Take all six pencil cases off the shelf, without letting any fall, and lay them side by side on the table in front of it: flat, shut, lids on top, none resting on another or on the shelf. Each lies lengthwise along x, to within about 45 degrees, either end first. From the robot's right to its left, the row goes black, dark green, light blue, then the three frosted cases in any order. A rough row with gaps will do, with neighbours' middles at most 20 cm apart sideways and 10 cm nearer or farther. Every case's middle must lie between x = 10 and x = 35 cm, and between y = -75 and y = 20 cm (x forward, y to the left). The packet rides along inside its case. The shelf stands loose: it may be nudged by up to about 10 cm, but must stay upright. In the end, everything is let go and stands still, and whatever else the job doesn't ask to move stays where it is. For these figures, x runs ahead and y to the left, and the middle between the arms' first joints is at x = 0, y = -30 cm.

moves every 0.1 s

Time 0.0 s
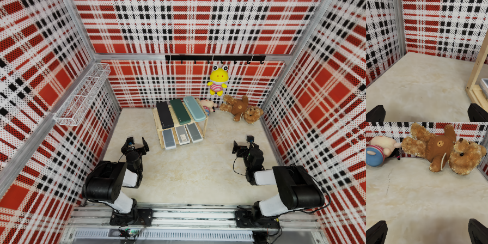C550 R591694374508528596600496493086 L430685370475509596596495526087

L508501496497500499500
L515501493494499497500
L527503487489499496500
L532507483485499495500
L526514484483497496500
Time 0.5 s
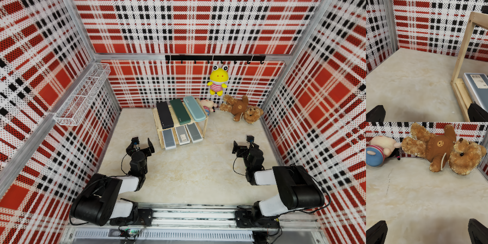C550 R591694374508528596600496493086 L440683367479515597597493522087

L524521484480496497500
L524526481477496498500
L526524480478496499500
L526522478478496499500
L525523476477495499500
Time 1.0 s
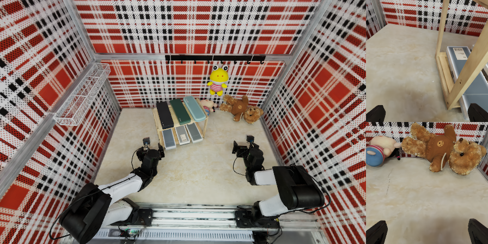C550 R591694374508528596600496493086 L455688361483537591598494520087

L523521476478495499500
L523520475479495499500
L524521474478495499500
L523520474479495500500
L523517476480495500500
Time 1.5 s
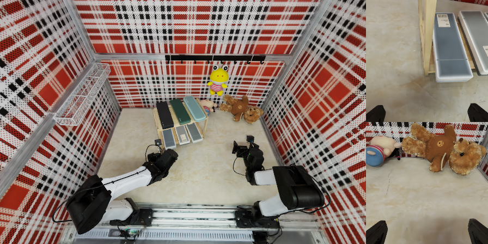C550 R591694374508528596600496493086 L471693354486559580598495520087

L524517476480495500500
L521516478481496500500
L520517484481497499500
L516518489482497499500
L514517493484498499500
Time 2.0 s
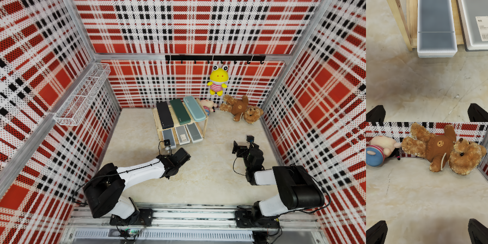C550 R591694374508528596600496493086 L482699350487574566597497523087

L509515498488499500500
L503511502491499500500
L500509505494499501500
L498507506495499501500
L498506507496500501500
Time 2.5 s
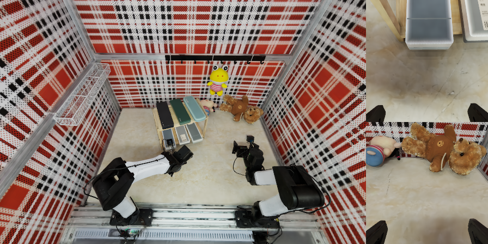C550 R591694374508528596600496493086 L484703351488579560597497524087

L498503505497500502500
L498502507498500502500
L498501508
L496502510
L497501507
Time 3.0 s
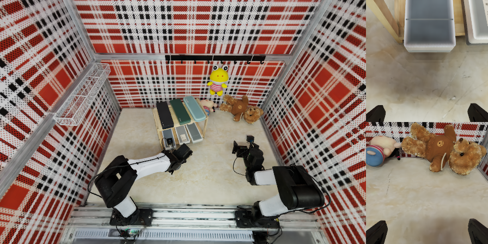C550 R591694374508528596600496493086 L484705353487580558597497525087

L498500505
L499499503
L498499502
L498499502
L498499502
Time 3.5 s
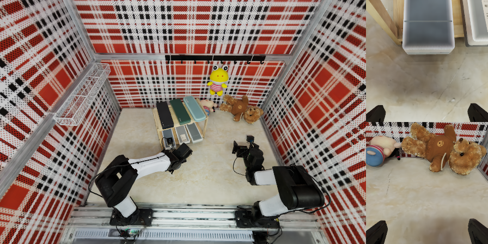C550 R591694374508528596600496493086 L484705354488580559597497524087

L497499501
L497500500
L497501498
L498501498
hold
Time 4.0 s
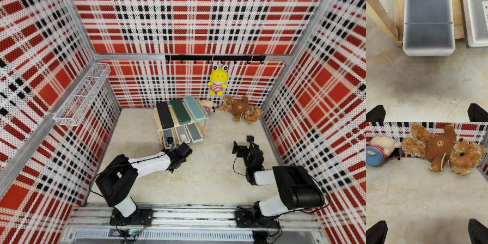C550 R591694374508528596600496493086 L484704354487580558597498524087

hold
hold
hold
L499502509
L497503518
L495505529
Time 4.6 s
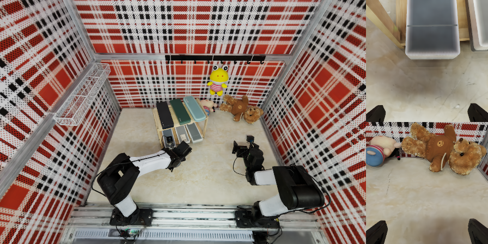C550 R591694374508528596600496493086 L482706357485581557597501525087

L497506534500499499500
L499505534
L501505531
L502503521502502498500
L502503518502502498500
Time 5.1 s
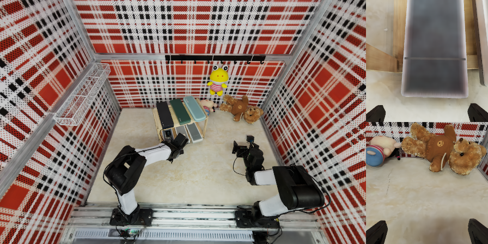C550 R591694374508528596600496493086 L480709367483581556596501527087

L503503517502502498500
L503502515502501498500
L502502514
L502502512501501498500
L502502513
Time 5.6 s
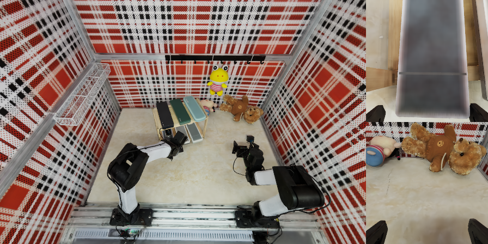C550 R591694374508528596600496493086 L479710372483581556596502527087

L502502512502501498500
L502502511502501498500
L502502511502501498500
L501502511
L502501509
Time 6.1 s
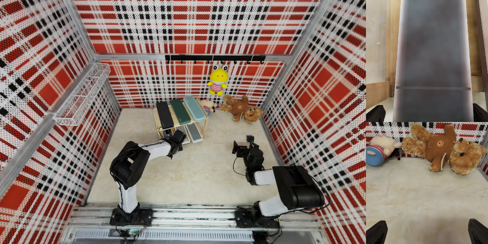C550 R591694374508528596600496493086 L478712375483581556596502527087

L504499507
L505499505
L504498505
L504498505
L504498505
L504498505
L503498504
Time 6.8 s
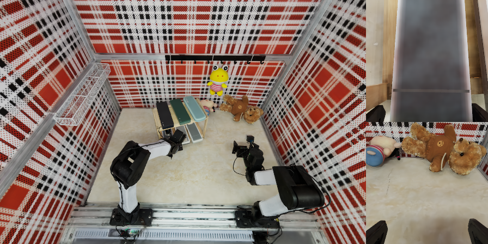C550 R591694374508528596600496493086 L478712375484582556597501526087

L502498504
L502497503
hold
L498501498
L497502497
L498502497
L498502497
L498502497
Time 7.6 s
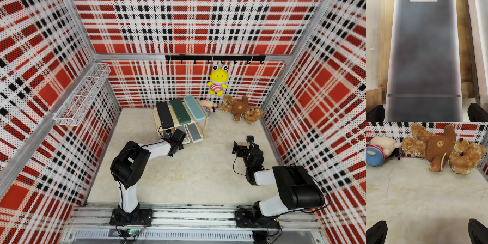C550 R591694374508528596600496493086 L480711377486580558597498526087

L498502497
L498502498
L499501498
L499501498
hold
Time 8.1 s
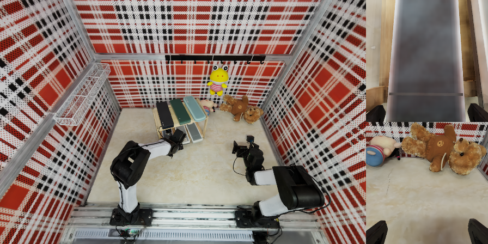C550 R591694374508528596600496493086 L479711376485581557597499526087

hold
hold
L499501499500500500460
L499501499500500500460
L499501499500500500460
L500501499500500500460
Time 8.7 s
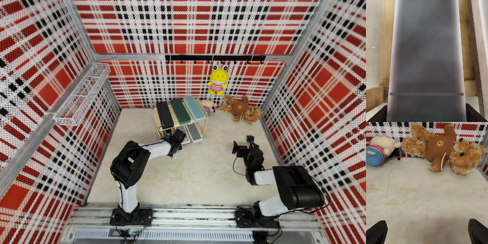C550 R591694374508528596600496493086 L479711376485581557597499526071

L499501499500500500460
L499500499
L500500499
L498495486499499501490
L497489473499498503490
L501487460500498503490
L507485455
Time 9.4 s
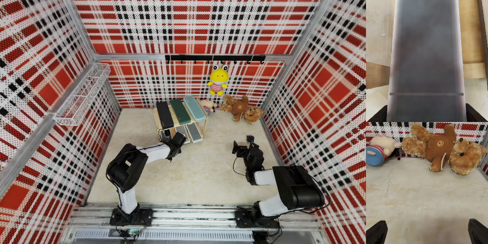C550 R591694374508528596600496493086 L478711368483582555597502526071

L510484458
L510484462503497500490
L508484462504496499490
L508484461505496499490
L508484460505496499490
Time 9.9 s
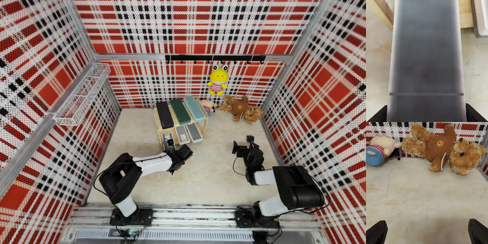C550 R591694374508528596600496493086 L484708351485582556597502523071

L508484460505496500490
L507484461505495500490
L500486460505496500490
L494487459505496500490
L490488460504497500490
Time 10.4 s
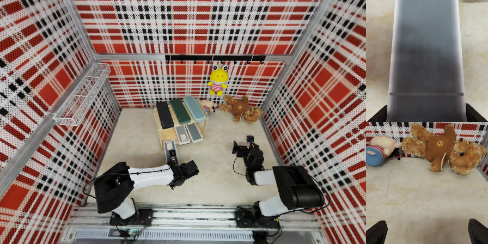C550 R591694374508528596600496493086 L487706333486581557598501522071

L480491466504499500490
L470495471503502499490
L466497478503503500490
L472505484503503499490
L481511490502503499490
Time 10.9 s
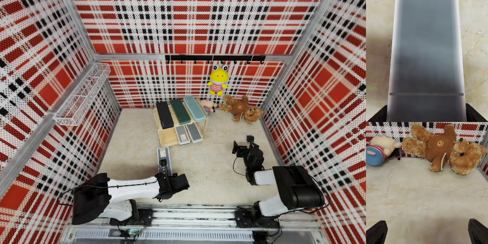C550 R591694374508528596600496493086 L476708322489581558598500519071

L486515492501504500490
L496507497502503498490
L503505500502503498490
L506506501502502498490
L505509501
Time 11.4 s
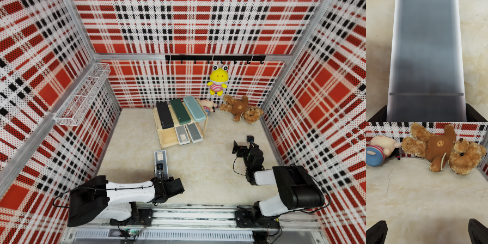C550 R591694374508528596600496493086 L472714320490581558598500518071

L503510500501502501490
L504508501
L504506501
L507503503
L509502504502501498490
